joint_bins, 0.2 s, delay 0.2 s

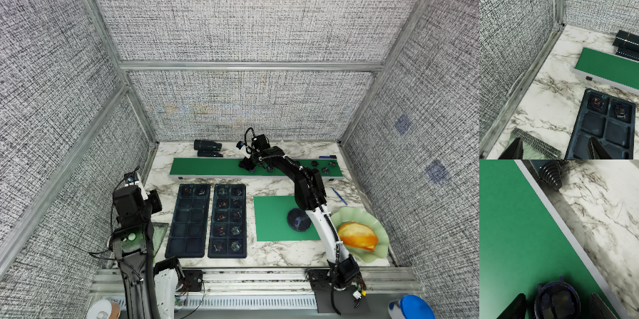R joints 27 150 132 -33 -20 -22, 549 39 48, 37 57 -73, 83 -55 -1, 52. L joints 20 37 51 -47 -2 -1, 220 393 267, 78 32 -54, 38 -93 0, 52. Camera -131 69 885, 64 -1 -77, -1 -100 1

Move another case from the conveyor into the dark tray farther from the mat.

128 128 128 128 128 128 143 128 128 128 128 128 128 144
